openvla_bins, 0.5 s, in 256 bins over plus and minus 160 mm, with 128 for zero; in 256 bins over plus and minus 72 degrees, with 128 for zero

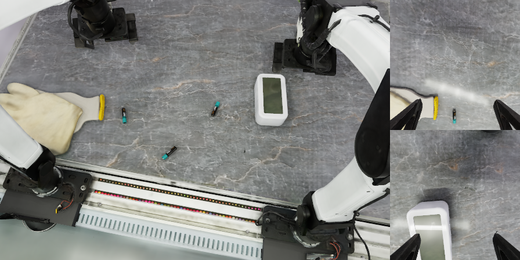R 251 -150 721, 9 15 98, 99 9 -11, 91. L -205 -217 726, -4 17 99, 99 -13 6, 91. Camera 710, -1 -40 -92

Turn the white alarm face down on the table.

106 119 123 104 121 128 255 155 123 121 114 132 126 255
